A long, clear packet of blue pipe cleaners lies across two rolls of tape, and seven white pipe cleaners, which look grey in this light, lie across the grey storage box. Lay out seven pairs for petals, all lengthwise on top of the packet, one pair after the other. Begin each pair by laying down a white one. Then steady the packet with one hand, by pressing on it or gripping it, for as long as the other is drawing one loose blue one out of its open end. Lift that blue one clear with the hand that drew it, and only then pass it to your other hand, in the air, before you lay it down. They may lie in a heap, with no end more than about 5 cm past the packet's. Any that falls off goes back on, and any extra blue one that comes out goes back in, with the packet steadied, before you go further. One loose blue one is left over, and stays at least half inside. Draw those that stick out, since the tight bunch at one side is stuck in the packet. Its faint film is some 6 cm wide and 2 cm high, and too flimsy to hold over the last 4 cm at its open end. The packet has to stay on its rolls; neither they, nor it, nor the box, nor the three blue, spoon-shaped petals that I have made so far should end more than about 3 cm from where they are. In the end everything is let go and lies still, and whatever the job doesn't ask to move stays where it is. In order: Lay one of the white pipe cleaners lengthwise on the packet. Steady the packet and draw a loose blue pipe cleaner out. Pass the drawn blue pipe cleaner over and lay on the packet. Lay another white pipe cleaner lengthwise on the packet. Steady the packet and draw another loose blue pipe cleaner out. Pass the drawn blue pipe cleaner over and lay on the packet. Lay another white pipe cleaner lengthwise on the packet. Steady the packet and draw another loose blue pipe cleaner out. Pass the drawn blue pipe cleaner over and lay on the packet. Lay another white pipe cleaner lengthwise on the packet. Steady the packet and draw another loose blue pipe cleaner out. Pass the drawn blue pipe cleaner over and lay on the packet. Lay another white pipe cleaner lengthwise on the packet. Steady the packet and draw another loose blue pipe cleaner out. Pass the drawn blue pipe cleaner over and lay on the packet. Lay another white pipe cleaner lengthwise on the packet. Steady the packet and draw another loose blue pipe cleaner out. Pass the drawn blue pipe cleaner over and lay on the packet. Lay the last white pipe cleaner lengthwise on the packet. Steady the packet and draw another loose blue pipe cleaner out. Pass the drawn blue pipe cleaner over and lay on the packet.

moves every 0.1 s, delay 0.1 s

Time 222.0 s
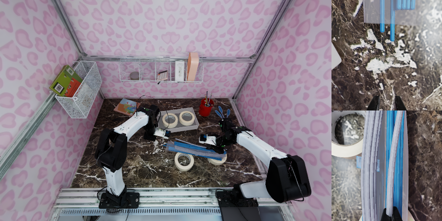C550 R562698339455589509516499599002 L481697354514599496482499402018

R496504487499493505499
R495505489499493505499
R495503491499494505499
R495501492498495505499
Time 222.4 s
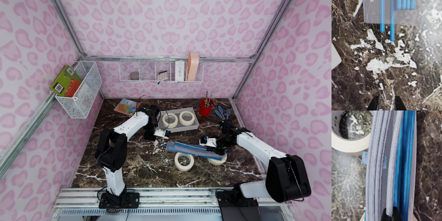C550 R562700337454589507512499599002 L481697354514599496482499402018

R495498492498496504499
R495497492498497504499
R495497493498498504499
R495497493498498505499
